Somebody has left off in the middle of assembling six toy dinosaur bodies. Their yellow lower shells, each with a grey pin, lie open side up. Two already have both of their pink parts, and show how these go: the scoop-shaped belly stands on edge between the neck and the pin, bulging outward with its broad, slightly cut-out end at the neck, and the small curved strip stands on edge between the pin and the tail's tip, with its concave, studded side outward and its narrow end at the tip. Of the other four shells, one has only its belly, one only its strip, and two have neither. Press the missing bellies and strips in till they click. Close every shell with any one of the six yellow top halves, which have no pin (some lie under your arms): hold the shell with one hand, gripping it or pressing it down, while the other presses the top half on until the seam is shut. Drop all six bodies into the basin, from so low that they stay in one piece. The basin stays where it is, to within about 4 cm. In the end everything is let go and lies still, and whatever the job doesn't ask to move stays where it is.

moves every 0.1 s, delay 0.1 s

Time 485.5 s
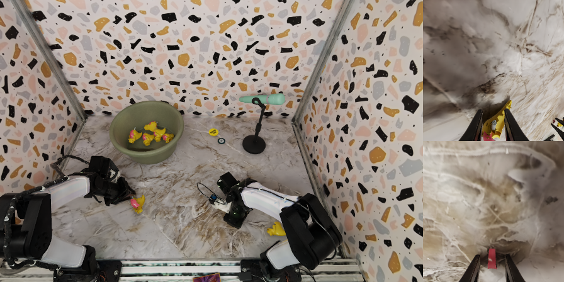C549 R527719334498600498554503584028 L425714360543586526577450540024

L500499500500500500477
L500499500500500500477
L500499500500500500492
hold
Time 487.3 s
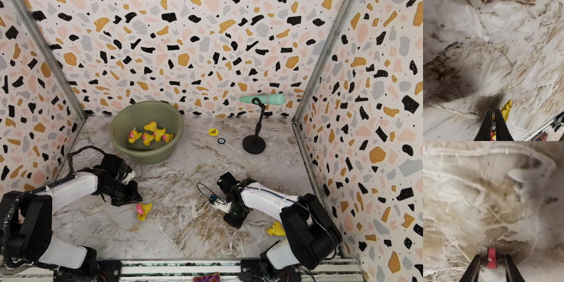C549 R527719334498600498554503584028 L436711353547587511586451513004

L504507495499503497497
L503503496500502497497
L504501497500502497497
L503501497500502497497
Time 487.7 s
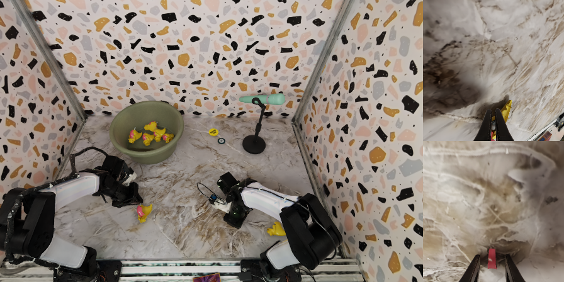C549 R527719334498600498554503584028 L436713352547587510587452512004

L503500497499501497497
L503500497
L503500496
L502501497
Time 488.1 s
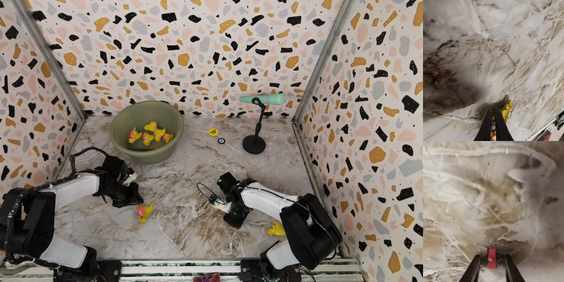C549 R527719334498600498554503584028 L436713352549587510586450511004

L501501498
hold
hold
hold
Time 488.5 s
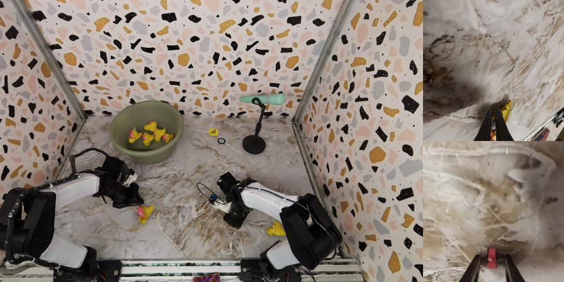C549 R527719334498600498554503584028 L437713351550586509585449511004

hold
R500500500500500500471 L500500500500500501533
R500500500500500500471 L500500500500500501533
R500500500500500500490 L499500501500500501522
R500500500500500500492
